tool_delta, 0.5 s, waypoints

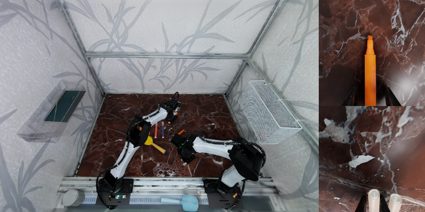R 164 871 266, -1 100 0, 57 0 -82, 20. L 108 870 569, 26 91 33, 78 1 -63, 39. Camera 884, 1 78 63, 100 -1 0

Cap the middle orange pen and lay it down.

R500500508501500500480 L496500509500499500461
